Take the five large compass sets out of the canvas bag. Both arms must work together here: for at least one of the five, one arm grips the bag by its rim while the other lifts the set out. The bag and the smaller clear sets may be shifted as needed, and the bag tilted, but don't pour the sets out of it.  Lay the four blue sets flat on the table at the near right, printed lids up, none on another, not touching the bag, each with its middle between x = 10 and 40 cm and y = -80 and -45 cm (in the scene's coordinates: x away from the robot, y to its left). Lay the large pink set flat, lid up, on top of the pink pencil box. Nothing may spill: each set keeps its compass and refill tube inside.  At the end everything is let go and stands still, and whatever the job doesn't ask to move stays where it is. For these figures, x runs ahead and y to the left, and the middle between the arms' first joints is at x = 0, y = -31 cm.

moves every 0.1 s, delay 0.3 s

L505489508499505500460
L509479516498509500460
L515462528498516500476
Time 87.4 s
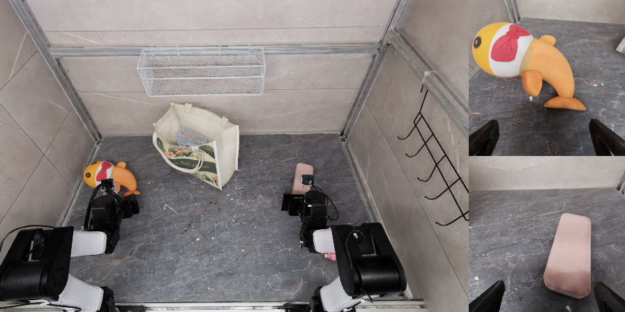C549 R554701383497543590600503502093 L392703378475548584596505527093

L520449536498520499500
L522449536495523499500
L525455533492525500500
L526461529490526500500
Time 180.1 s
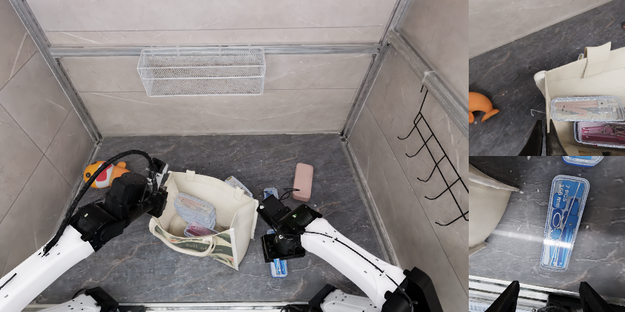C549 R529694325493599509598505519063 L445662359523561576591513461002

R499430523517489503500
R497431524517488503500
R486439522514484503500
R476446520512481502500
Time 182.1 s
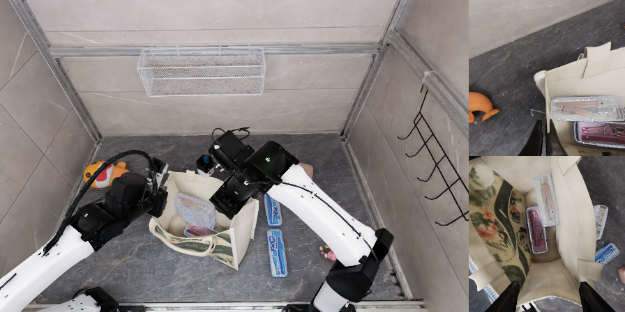C549 R491649341469592522556499583063 L445662359523561576591513461002

R488536499493492490500
R491538497493493489500
R494543496492493488500
R495545497492493487500
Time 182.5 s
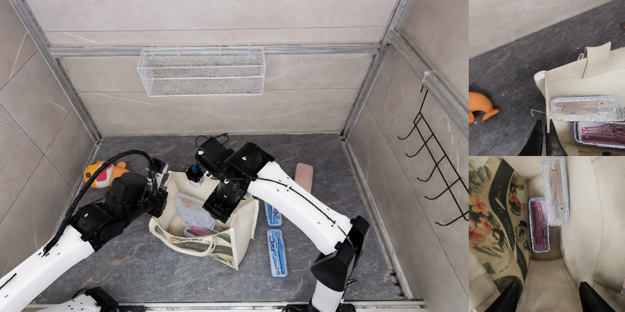C549 R487658342477596514549499587063 L445662359523561576591513461002

R495545498492494487500
R495545497494491490500
R496546494495488492500
R497540494496487495500
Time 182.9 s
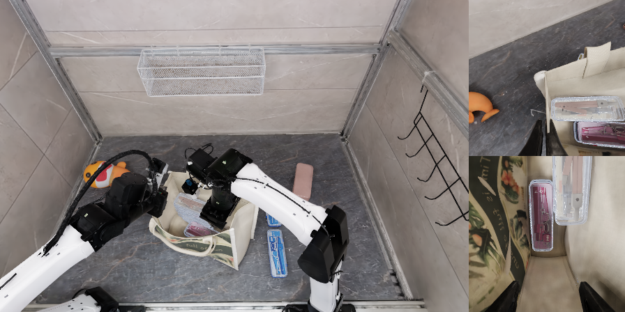C549 R486672341490599504544501590063 L445662359523561576591513461002

R494536496497489498500
R492532498498491501500
R492529498498493502500
R491524498498494503500
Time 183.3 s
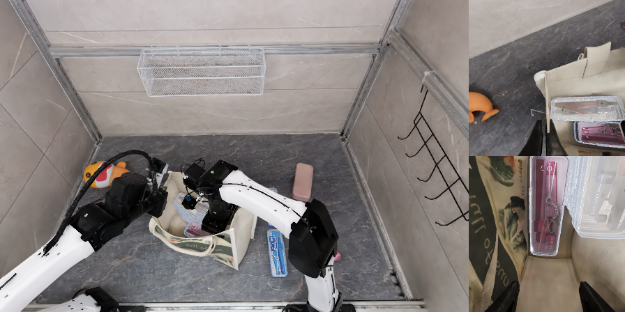C549 R487685339500600496536503593063 L445662359523561576591513461002

R491518498498496503500
R492516498498497503500
R493514498498498502500
R494514498497498502500
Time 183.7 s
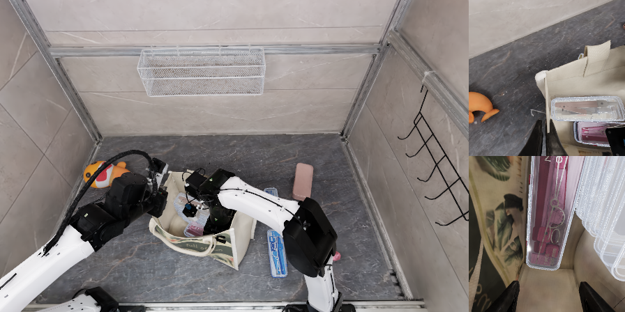C549 R487694338500600495531504595063 L445662359523561576591513461002

R494513498497499502500
R495514497497499501500
R496514497497499501500
R496512497497499501500
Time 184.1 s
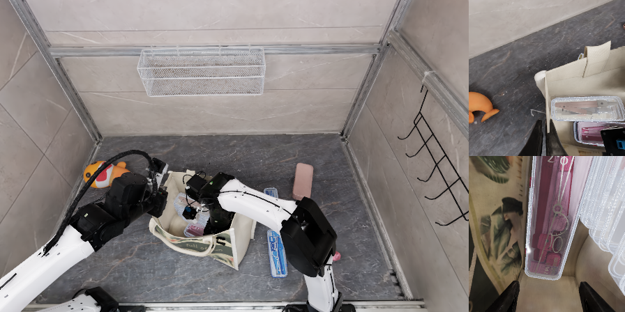C549 R486697338499600495530505595063 L445662359523561576591513461002

R497509497497499501500
R496506497497499501500
R497505497497499500500
R497505496
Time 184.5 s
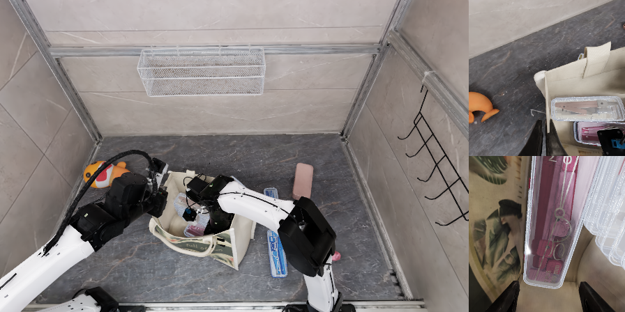C549 R486699338498600494529506595063 L445662359523561576591513461002

R497505496
R498503497
R498501498
R498499498
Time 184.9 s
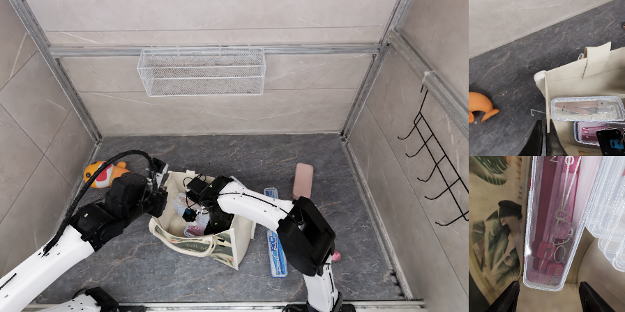C549 R485700338498600494529506596063 L445662359523561576591513461002

R499499499
R499499499
R499499499
R499498499
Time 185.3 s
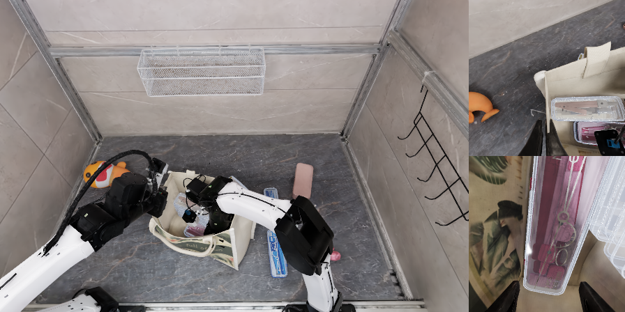C549 R485701338499600492528508596063 L445662359523561576591513461002

R499498499
R499498499
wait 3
R499500498498500502500
R499502496495500503500
R499506496496500502500
R499511497497500501500
R500511498
R500514498
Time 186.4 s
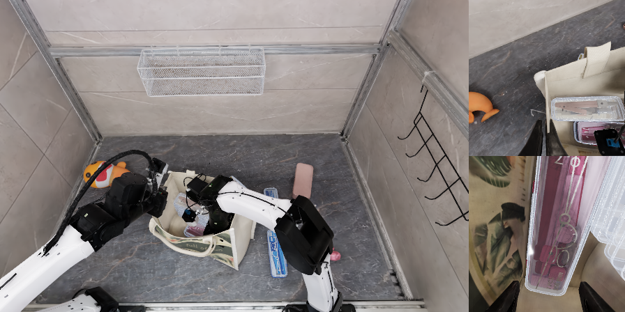C549 R485701338497599490529510595063 L445662359523561576591513461002

R501516498
R502518498
R503517498
R503514499
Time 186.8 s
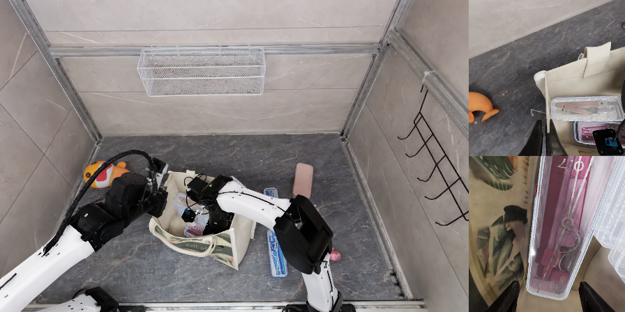C549 R484702337495599489528512595063 L445662359523561576591513461002

R503512500
R504511501502500498500
R505511503505500496500
R505510503505500496500
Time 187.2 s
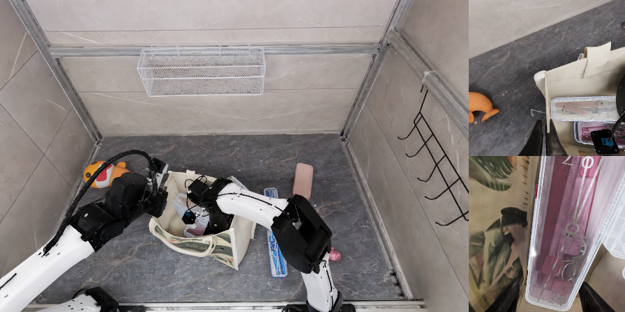C549 R484704337495599488528513595062 L445662359523561576591513461002

R505508503505500497500
R505508503504500497500
R505507502504500497500
R505507503503501497500
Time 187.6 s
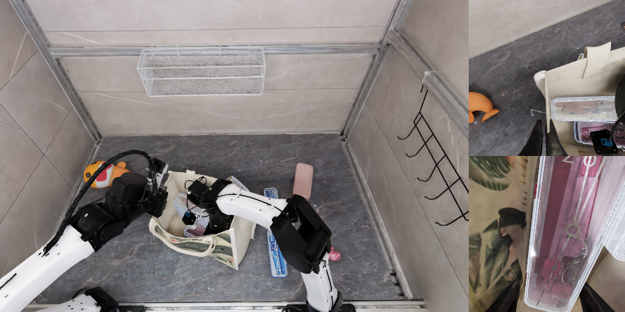C549 R484705337495599489528512595062 L445662359523561576591513461002

R505506503503500497500
R504505502503500498500
R504503502502500498500
R503502502
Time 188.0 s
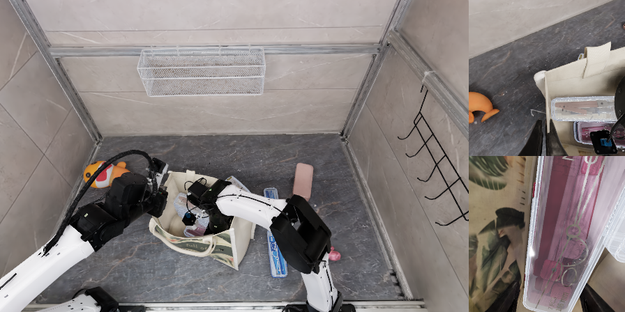C549 R484706337496599489528511595062 L445662359523561576591513461002

R501499502
R501499502
R501499502
hold
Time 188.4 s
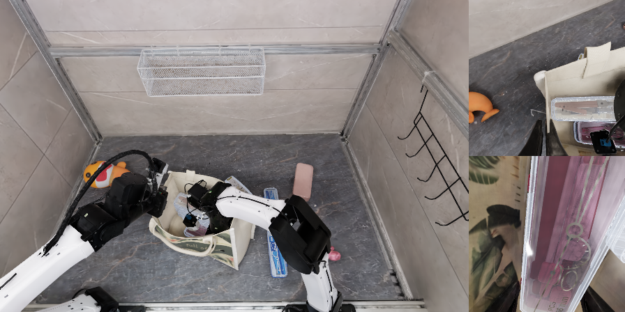C549 R485707337498600491528509596062 L445662359523561576591513462002

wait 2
R500499501504501498494
R500500501508500497494
R500500501507500497487
R499499500505500499487
R498497501503501501487
R497497500502501501494
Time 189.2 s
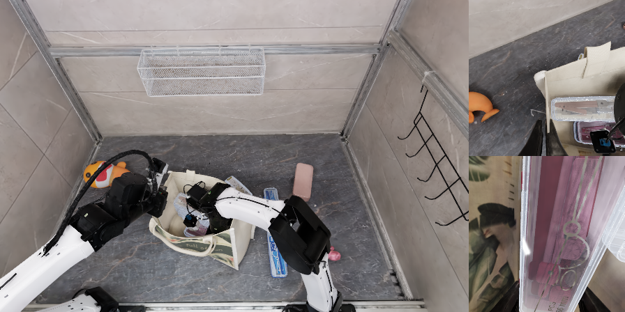C549 R485708338501600495528505596056 L445662359523561576591513462002

R498497500502501501494
R497497500502500502494
R497497500501500502504
R498497500
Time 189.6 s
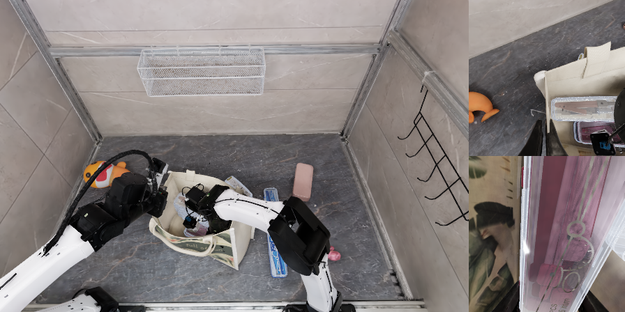C549 R486708337502600496528503596055 L445662359523561576591513462002

R498497499
R498497499
R498497499
R499498499
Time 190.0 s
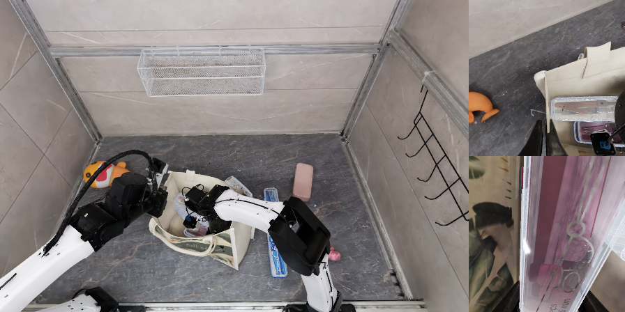C549 R486708338502600497529502596055 L445662359523561576591513462002

R499498499
R499498499
R499498500
R499498500
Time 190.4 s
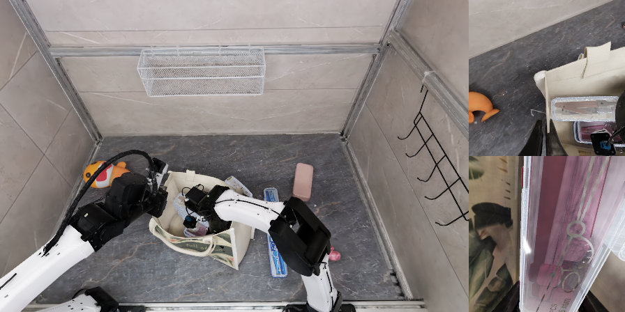C549 R486708338502600498529502596055 L445662359523561576591513462002

R499498500
R499498500
R499498500
R499498500
R499498500
R499498500
R499498500
R499498500
R499498500
R499498500
R499498500
R497496495494496504500
R496493490489493506500
R497494491490493505500
R500496492493495503500
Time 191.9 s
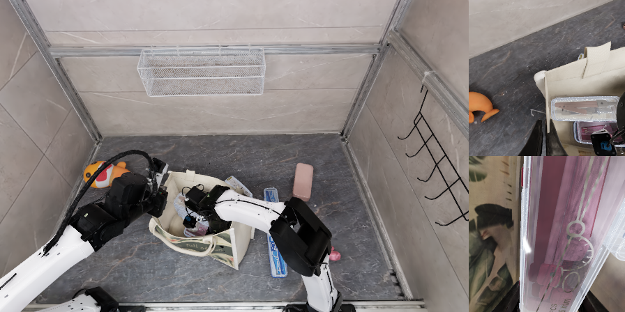C549 R485708338501600498528502596055 L445662359523561576591513462002

R502494493494493502500
R504491492493491502500
R504480492492488504500
R503471491492486505500
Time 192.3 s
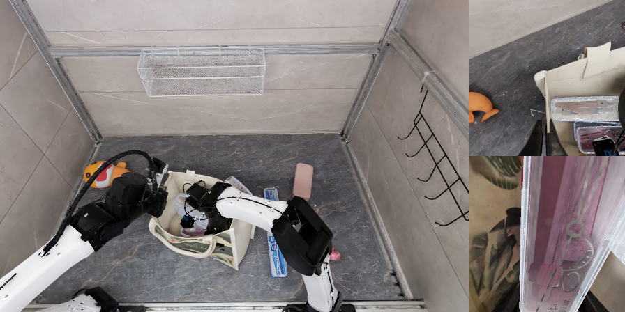C549 R483705336495599491521510597055 L445662359523561576591513461002

R502458492494489506500
R502450492495492506500
R502446491496495506500
R504446491495497505500
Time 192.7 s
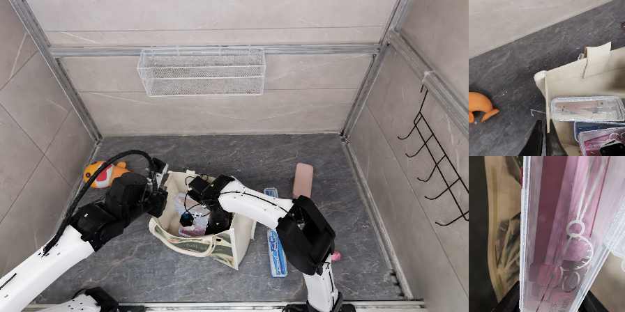C549 R483699336491599486512515598055 L445662359523561576591513461002

R507454497499504503500
R510462503502510501500
R513469509506516499500
R513471515508521499500
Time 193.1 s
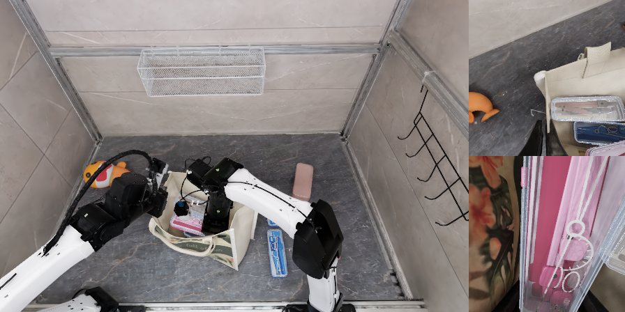C549 R481679335481597486504516599055 L445662359523561576591513461003

R513470517510524500500
R513470518511526501500
R513467517511527503500
R512465516511528505500
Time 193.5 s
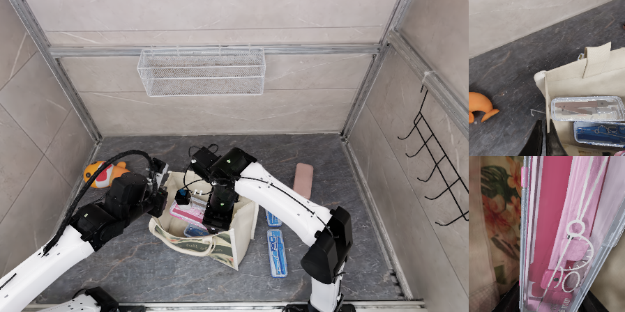C549 R483666335475597493514511598055 L445662359523561576591513461003

R511463516510528507500
R510463517510527508500
R512472526508528508500
R514481534506529507500
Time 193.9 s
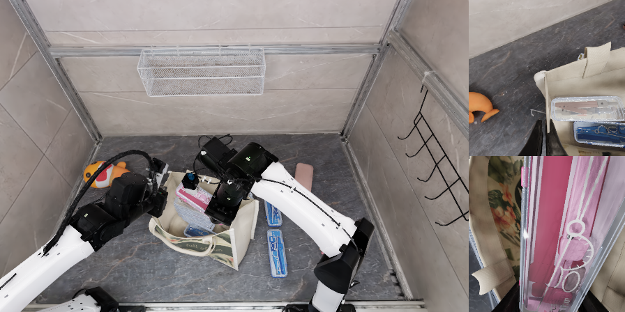C549 R486654337469595508535504594055 L445662359523561576591513461003

R517493545503530505500
R518499555502531504500
R511502546502524503500
R508505547502523503500
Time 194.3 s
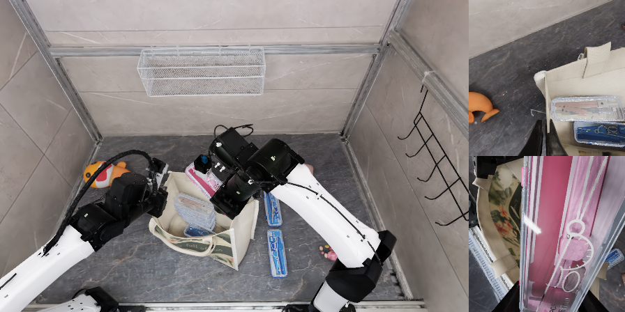C549 R491643339463591520554504584055 L445662359523561576591513461003

R508509551501523502500
R504510548502519502500
R508511554502522502500
R509511555501523502500
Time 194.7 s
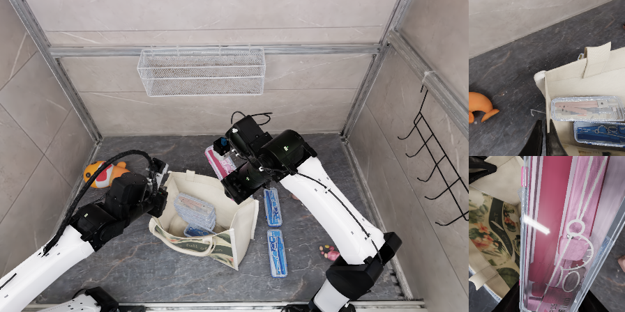C549 R498642348465590527571507570055 L445662359523561576591513461003

R507510549502520501500
R510513553502521501500
R513516553501522501500
R511515550502520501500
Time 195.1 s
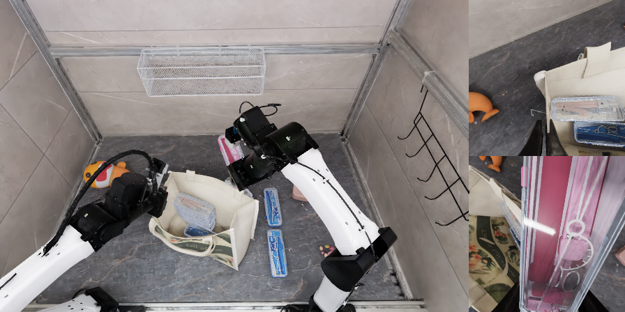C549 R502643358468589531582510556055 L445662359523561576591513461003

R513522552502521500500
R514528550502520499500
R516534552501520498500
R518545549500518496500
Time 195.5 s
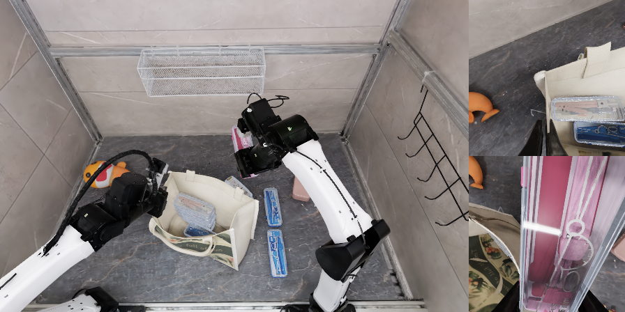C549 R506645367472589535590513541055 L445662359523561576591513461003

R516553545501515495500
R515556539501512494500
R511540535504510496500
R511535533506508496500
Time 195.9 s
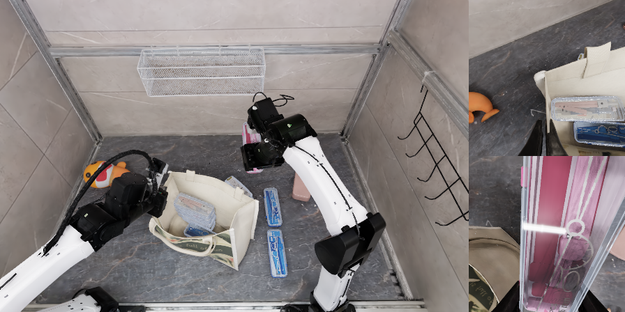C549 R511652375477590536595514528055 L445662359523561576591513461003

R511539531506507495500
R514548528505507493500
R513536525505506494500
R513532526507505495500
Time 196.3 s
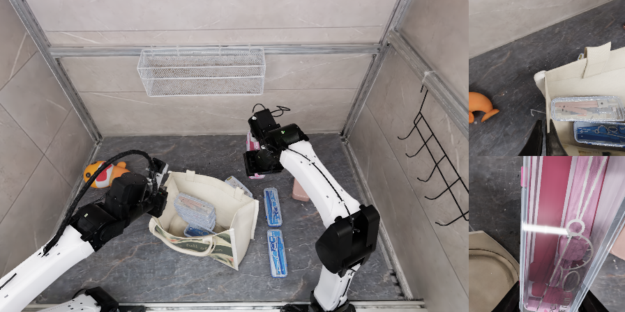C549 R513665379481592534597511523055 L445662359523561576591513461003

R512529527507505495500
R514533524506505494500
R513530522506504494500
R512527522505504494500
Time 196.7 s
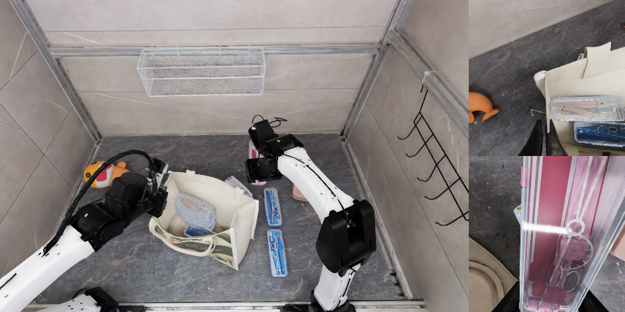C549 R516676381485593533598508520055 L445662359523561576591513461003

R511522520505503494500
R510520520505504495500
R511523518504504494500
R512524516503504494500
